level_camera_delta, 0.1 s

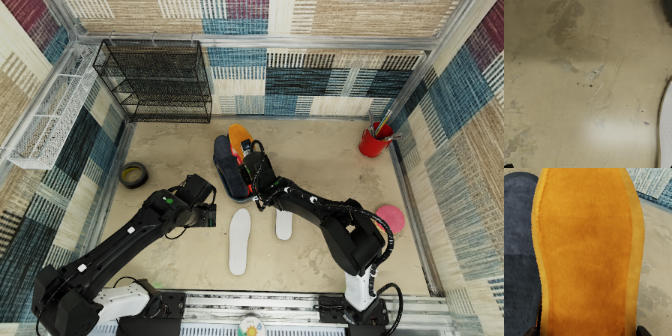R -8 790 472, -23 56 80, 92 -14 36, 58. L -179 772 264, -1 96 27, 100 1 2, 92. Camera 910, -1 87 49, 100 1 0

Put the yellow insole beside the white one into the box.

R501500498500500500494 L500500500500500500501
